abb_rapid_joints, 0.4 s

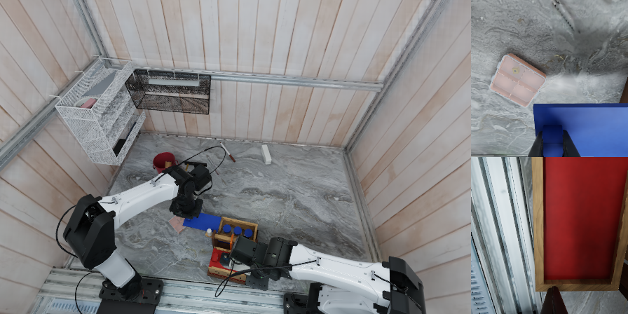R joints 73 70 48 -56 1 -10, 69 -90 102, 6 18 -98, 99 -13 4, 0. L joints -35 94 71 -68 -3 -28, 237 149 110, 1 5 -100, -11 -99 -5, 16. Camera -106 -41 880, 64 4 -77, 9 -100 2
T_ROB_R: MoveAbsJ [72.5,70.1,47.6,-56.1,1.2,-10.1], vmax, fine, tool0;
T_ROB_R: g_MoveTo 0.0;
T_ROB_L: MoveAbsJ [-34.5,94.1,71.3,-68.4,-2.5,-28.1], vmax, fine, tool0;
T_ROB_L: g_MoveTo 15.7;

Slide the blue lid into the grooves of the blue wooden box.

T_ROB_R: MoveAbsJ [72.3,70.7,46.0,-53.1,1.2,-10.2], vmax, fine, tool0;
T_ROB_L: MoveAbsJ [-35.0,94.4,69.5,-65.3,-2.0,-28.3], vmax, fine, tool0;
T_ROB_L: g_MoveTo 0.0;
